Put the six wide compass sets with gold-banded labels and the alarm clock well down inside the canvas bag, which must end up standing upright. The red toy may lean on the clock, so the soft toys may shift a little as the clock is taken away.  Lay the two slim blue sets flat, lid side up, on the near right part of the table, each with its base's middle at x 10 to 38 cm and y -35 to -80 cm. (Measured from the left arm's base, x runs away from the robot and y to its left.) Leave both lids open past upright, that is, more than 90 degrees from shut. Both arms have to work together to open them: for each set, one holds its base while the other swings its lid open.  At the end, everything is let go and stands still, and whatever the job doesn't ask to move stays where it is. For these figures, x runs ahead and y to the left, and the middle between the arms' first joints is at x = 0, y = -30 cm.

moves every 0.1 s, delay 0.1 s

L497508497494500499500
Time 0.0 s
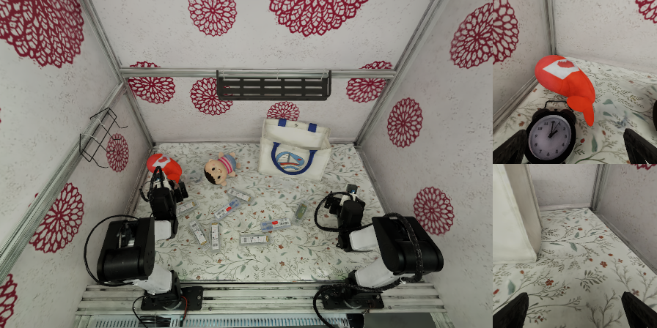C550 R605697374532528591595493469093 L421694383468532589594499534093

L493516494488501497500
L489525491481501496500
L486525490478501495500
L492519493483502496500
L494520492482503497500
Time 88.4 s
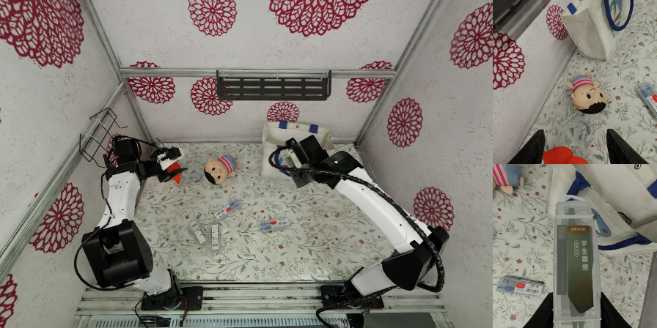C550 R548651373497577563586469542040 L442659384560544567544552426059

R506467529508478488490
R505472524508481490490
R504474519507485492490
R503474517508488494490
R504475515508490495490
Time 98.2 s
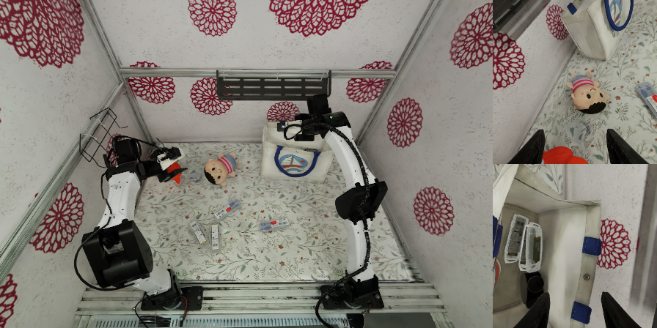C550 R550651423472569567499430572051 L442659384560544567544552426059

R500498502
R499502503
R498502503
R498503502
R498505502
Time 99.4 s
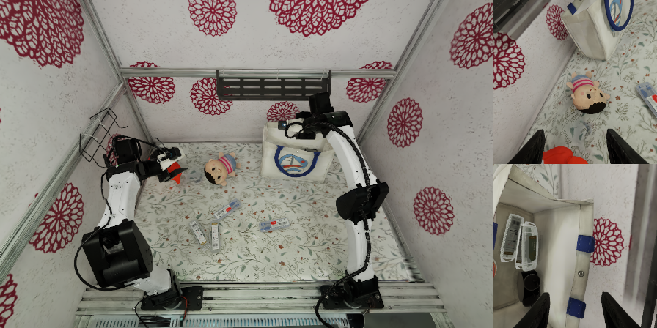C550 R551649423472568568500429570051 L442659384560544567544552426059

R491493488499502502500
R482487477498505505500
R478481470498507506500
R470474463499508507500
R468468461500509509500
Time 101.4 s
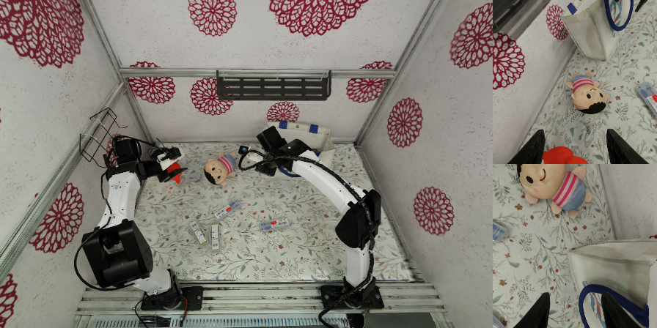C550 R514665390474579556532452582051 L442659384560544567544552426059

R478496482503510510500
R476501479502511510500
R480495483503509509500
R478496482502509510500
R477498483502510510500
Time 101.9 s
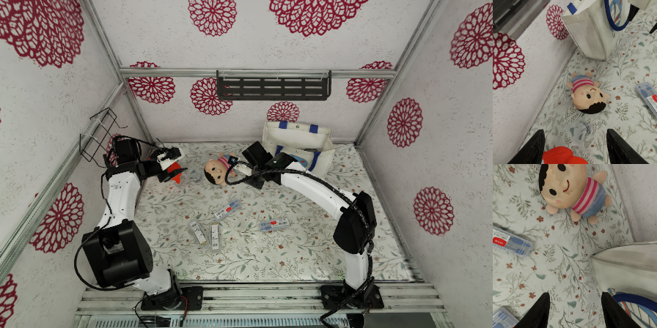C550 R504673382474579555541457581051 L442659384560544567544552426059

R475504480501510510500
R479502484501509509500
R477506483500509509500
R476510484499510509500
R473517481498510508500
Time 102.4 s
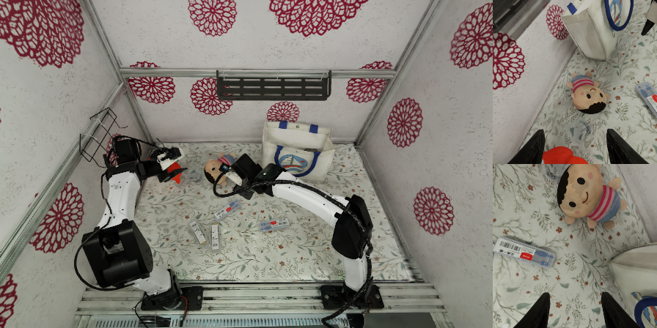C550 R496676374472578555551463578051 L442659384560544567544552426059

R478517484498509506500
R477520483498509505500
R476520483498510506500
R472522481498510507500
R477517484499509506500
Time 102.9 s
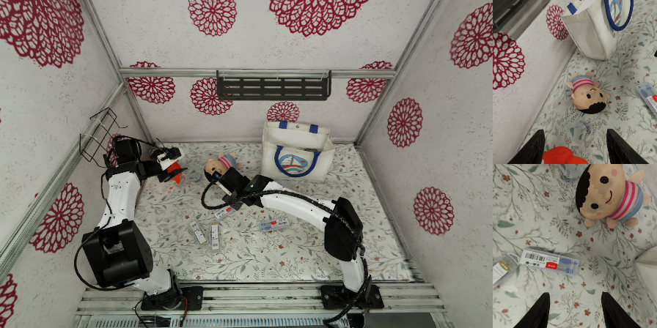C550 R486684367471580553559471575051 L442659384560544567544552426059

R477517483498509506500
R476516484498510507500
R472518482498511508500
R476512486500509507500
R473510485500509508500
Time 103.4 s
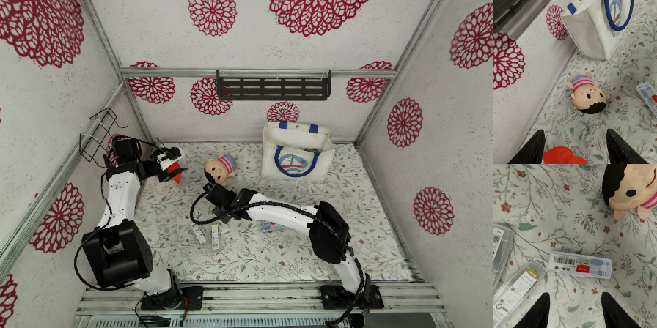C550 R478695358472582550566478572051 L442659384560544567544552426059

R471508485500509509500
R467510484499510510500
R473509487500509508500
R473511485499509507500
R474510485500510507500
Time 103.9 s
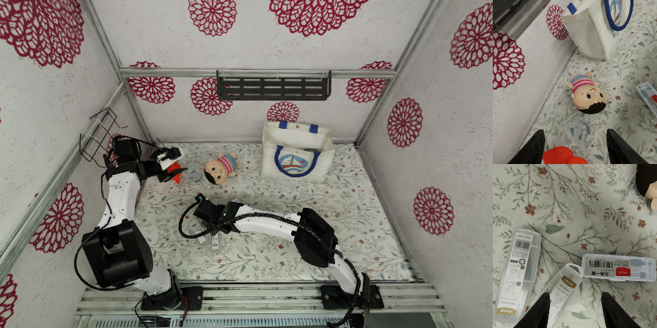C550 R468703351471583548573486567051 L442659384560544567544552426059

R473510485500510507500
R476511485499509506500
R485506491500507504500
R489503494501506504500
R491501494501506503500
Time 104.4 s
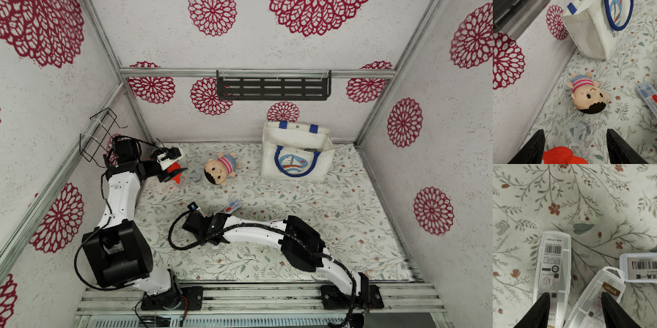C550 R460709344469583547578493562051 L442659384560544567544552426059

R489501495501506503500
R489503495502505502500
R492504494502504501500
R494503494502503500500
R494502495502504500500
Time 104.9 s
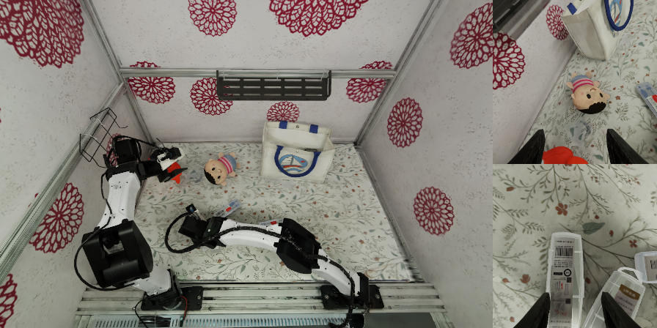C550 R456711342469582547581497559051 L442659384560544567544552426059

R494501496502504501500
R495501496502503500500
R498500497502503500500
R499498499502502500500
R500497500503502499500
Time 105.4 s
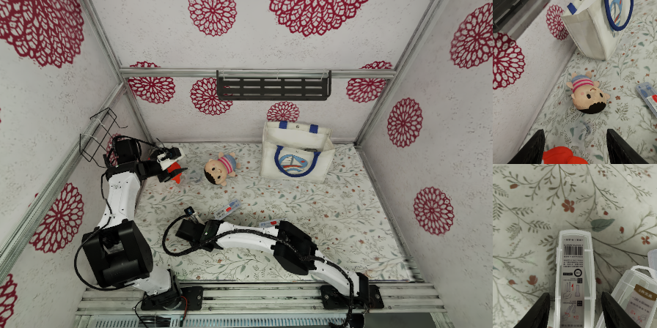C550 R454713341469582547582499557051 L442659384560544567544552426059

R500497500503501499500
R500497500503501499500
R500497500
hold
hold
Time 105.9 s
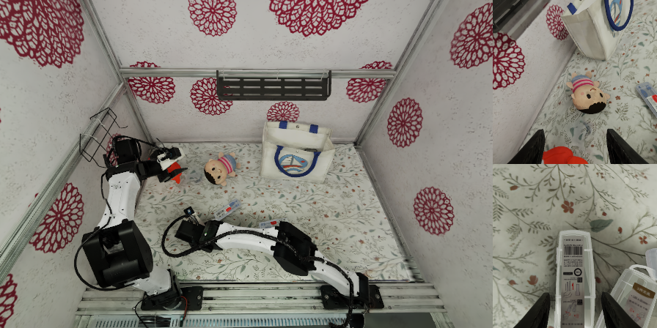C550 R454712341470582549583497556051 L442659384560544567544552426059

hold
hold
hold
hold
hold
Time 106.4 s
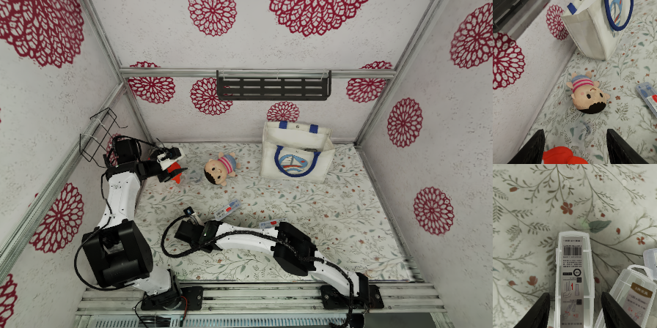C550 R454712341470581550583496556051 L442659384560544567544552426059

hold
R497507501
R494513503
R494520503
R496523502
R497514502
R497506501
R499505501
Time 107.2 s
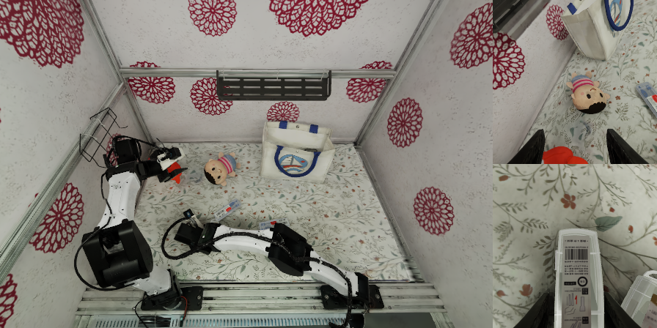C550 R453718341471582550583496556051 L442659384560544567544552426059

R501506500
R501507500
R501506500
R501505500
R501504500
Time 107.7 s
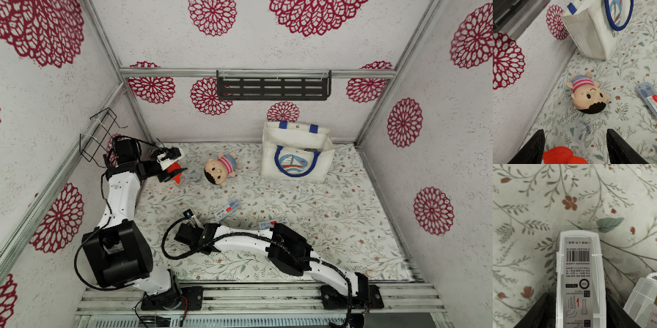C550 R453718342470581550583497556051 L442659384560544567544552426059

R502504500
R503504499
R503504499
R503504498
R504504498499499498460
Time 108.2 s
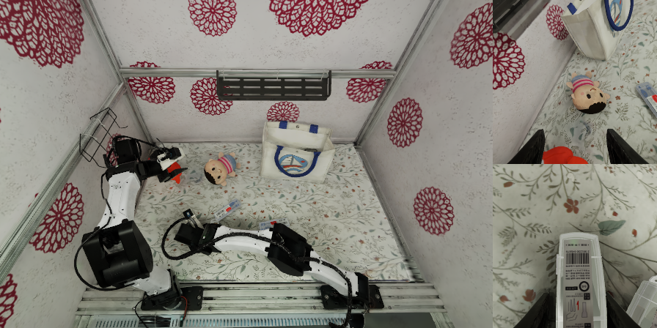C550 R452718342468580551583498556051 L442659384560544567544552426059

R504504498499499498460
R504504498499499498460
R504504497499499498460
R504504497499499498460
R504504498
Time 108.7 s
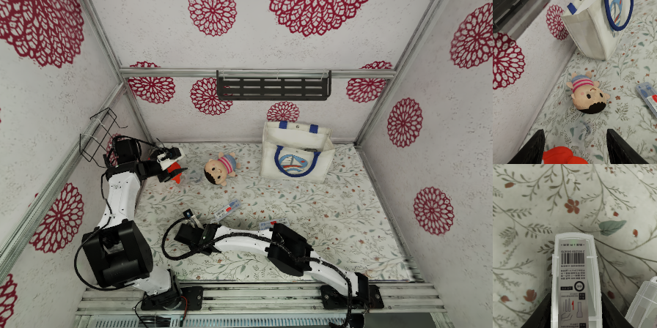C550 R452718342468580551583498555043 L442659384560544567544552426059

R504504498
R504490498
R504476497499499497490
R508457501500496497490
R511438504501494497490
R519423514504490498490
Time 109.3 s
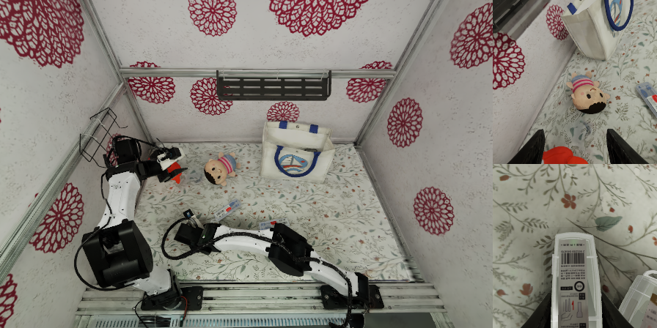C550 R454717341472582549582494557043 L442659384560544567544552426059

R513426516504492502490
R517416526507491504490
R509431521506493506490
R519435524507491503490
R527434529508489502490
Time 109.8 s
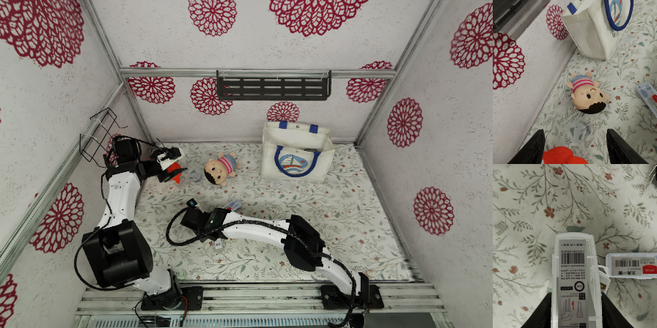C550 R462703346473583548576488564043 L442659384560544567544552426059

R537427536510487501490
R524430531510490505490
R523425532511489506490
R524426529512487504490
R531425531512486502490
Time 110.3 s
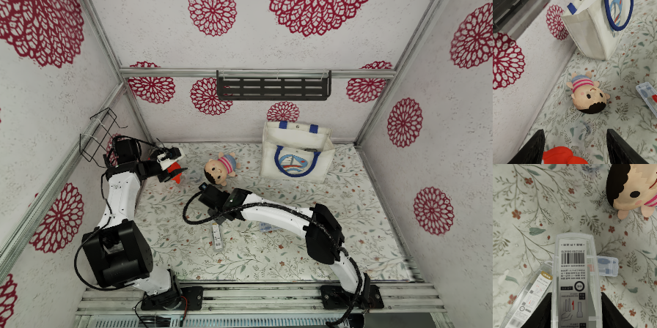C550 R476690357474583550568480570043 L442659384560544567544552426059

R523434525511489503490
R527430528512490503490
R529429527512488501490
R536426531513486499490
R527432525512489502490
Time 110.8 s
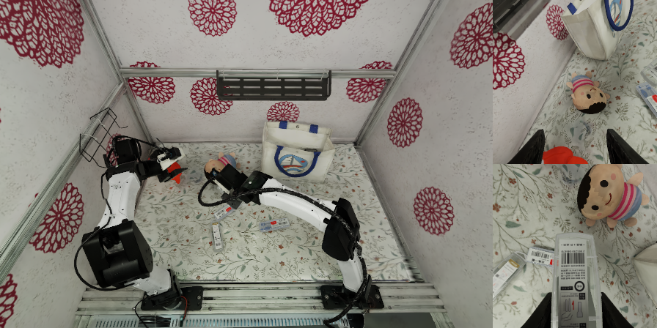C550 R488678367473581551557470577043 L442659384560544567544552426059

R529425528514489503490
R525428523514489503490
R526430524515488503490
R529431526515489503490
R522438519514492504490
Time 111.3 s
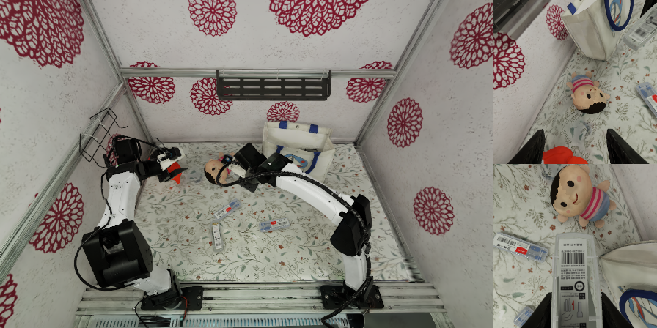C550 R501667378473580554546461580043 L442659384560544567544552426059

R521439519514492504490
R522440519515491503490
R526438523516490503490
R523439521515492504490
R524438521516492504490
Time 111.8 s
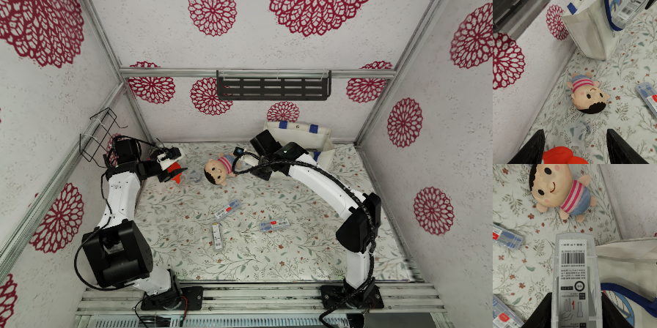C550 R512662386474578556538454581043 L442659384560544567544552426059

R522439520516491503490
R522440519516491503490
R522440519516492503490
R513446512515494504490
R509449509514494504490
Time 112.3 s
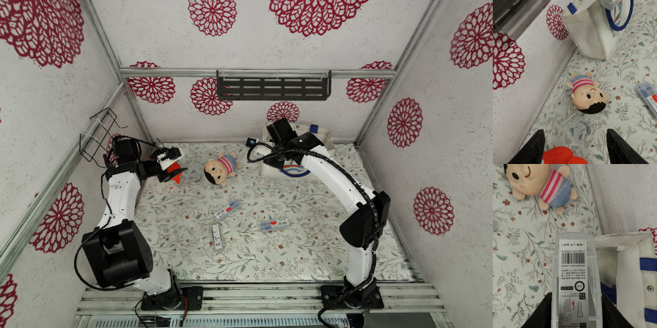C550 R522656394474576560530447580043 L442659384560544567544552426059

R507451507513494504490
R508450509513495505490
R510450510513496505490
R508452509513496505490
R506455507512496505490
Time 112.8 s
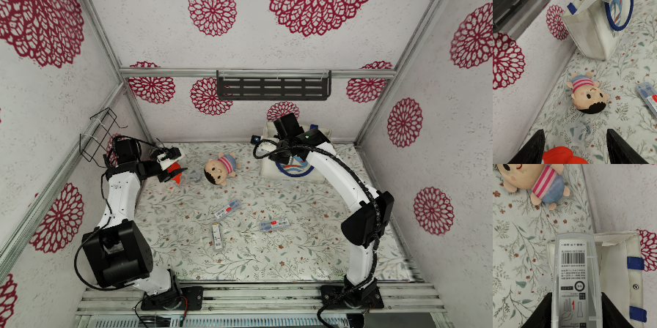C550 R526654397474574561525444579043 L442659384560544567544552426059

R505456506512497505490
R505456507512497505490
R505456507512497506490
R503456506511498506490
R501457504511498507490
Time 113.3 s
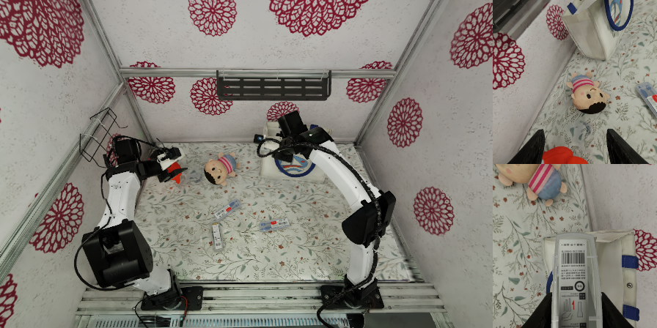C550 R529653399474574562522442579043 L442659384560544567544552426059

R498457503511498507490
R498461503510498507490
R498461503510499507490
R498461503510499507490
R499463503510499506490
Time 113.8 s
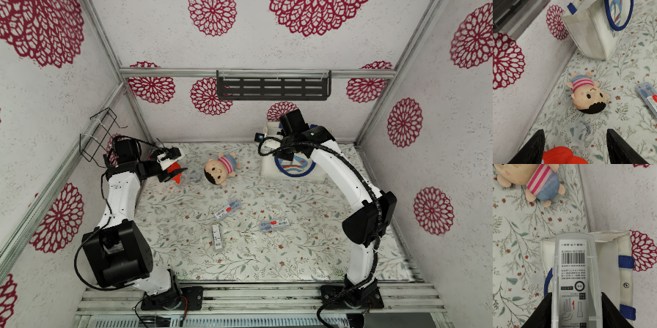C550 R529651399473573563522441578043 L442659384560544567544552426059

R500470502508499505490
R500478500506500503490
R500487500504500502490
R499496500
R499503501
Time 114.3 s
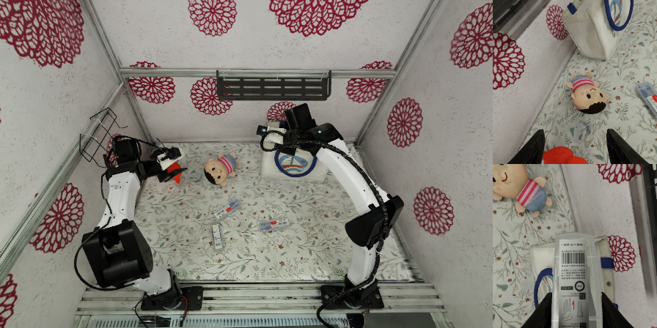C550 R529641399468566569524436573043 L442659384560544567544552426059

R499506500
R500506500
R500507500
R500506500
R500506500
R500505500
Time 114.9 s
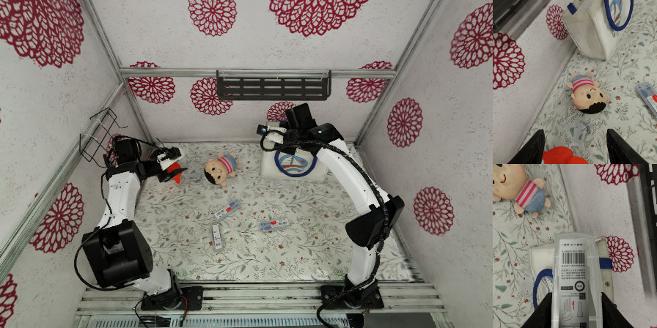C550 R529641400468565569525435572043 L442659384560544567544552426059

R500505500
R500504500
R500503500
hold
hold
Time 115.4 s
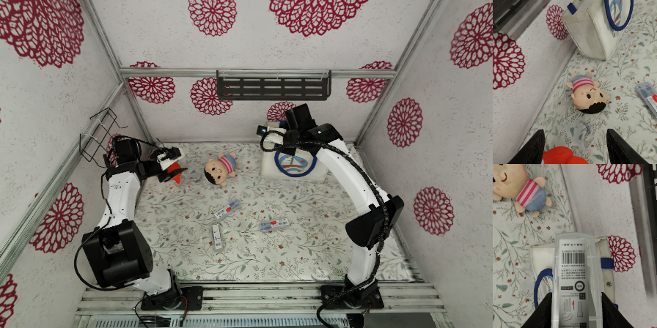C550 R529642399469566569524436573043 L442659384560544567544552426059

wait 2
R511498510502498497490
R522496519504496494490
R524495521504496494490
R528494526505495493490
R526496528505493493490
R525499528504492492490
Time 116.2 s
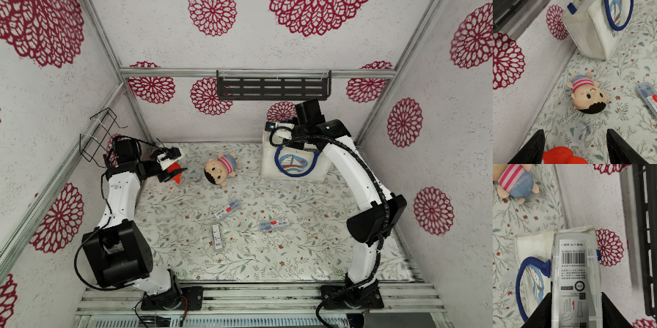C550 R538639406471563572519430569043 L442659384560544567544552426059

R524507532502491491490
R521516533501489490490
R515520527499489491490
R511530524497490492490
R508533524496490495490
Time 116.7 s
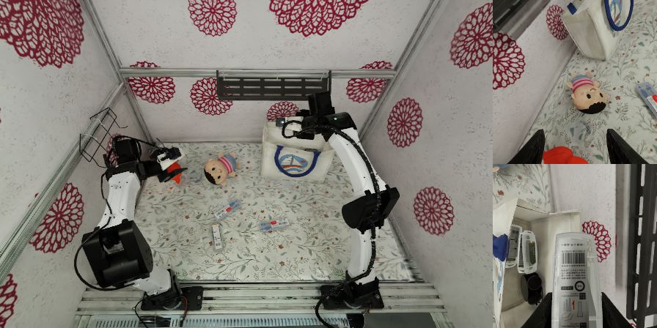C550 R548642418473563573507425566043 L442659384560544567544552426059

R507536526496490496490
R508539527495492500490
R508542525494494503490
R507542523493496506490
R504541520492498509490
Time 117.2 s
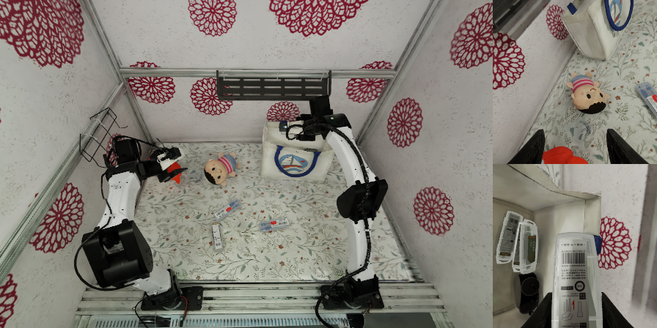C550 R553656427470568567499430571043 L442659384560544567544552426059

R502542517490500512490
R501537512490502512490
R497538507487504514490
R494540503485505516490
R493530502488504514490
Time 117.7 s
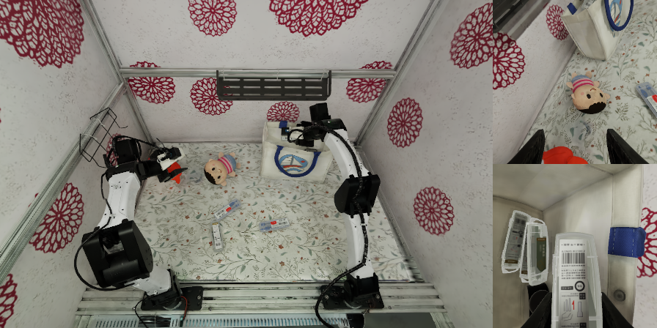C550 R555671432465573559508440579043 L442659384560544567544552426059

R489535500487504512490
R486540499486504510490
R486538499487503508490
R483543500488503506490
R480543499489502504490
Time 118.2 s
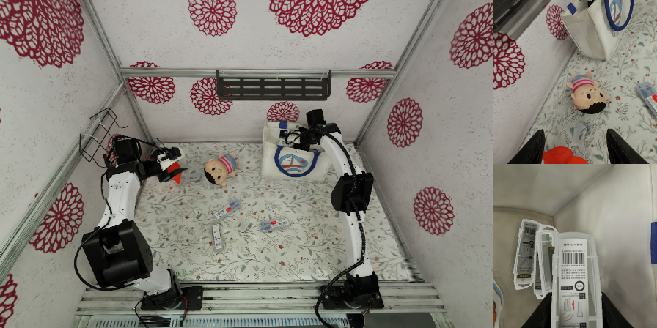C550 R553683434461576552518451585043 L442659384560544567544552426059

R477540499491501503490
R478538500493501502490
R485528501495501501490
R493517502497502501490
R498511501498502501514
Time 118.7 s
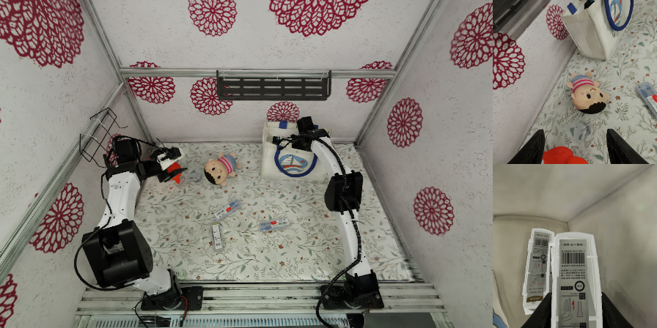C550 R547694434460579546518458589043 L442659384560544567544552426059

R499509501498502501511
R499510500497501501510
R500510498496501501500
R500510497496501500500
R500511496496501500500
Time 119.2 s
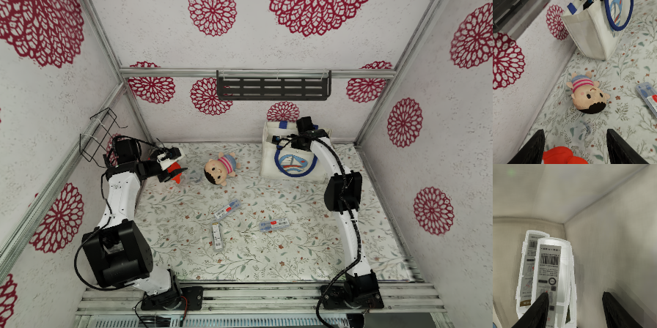C550 R546694435460578548520456588054 L442659384560544567544552426059

R506494494498500501500
R512477493500499502500
R520456493506497501500
R526434495511496500500
R525418498519493495500
